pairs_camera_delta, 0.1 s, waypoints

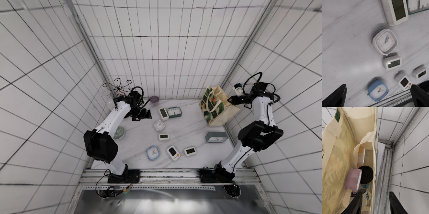R 565 -58 756, -8 -5 100, 98 -18 7, 40. L -119 88 709, 35 51 79, 93 -18 -31, 92. Camera 800, 0 -65 -76

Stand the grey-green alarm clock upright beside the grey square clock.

R: position x=+3 y=-17 z=-61 rotation rx=+0.3 ry=+0.9 rz=+0.3 grip=-1 | L: position x=+0 y=+0 z=-1 rotation rx=-0.1 ry=+0.2 rz=+0.0 grip=+1
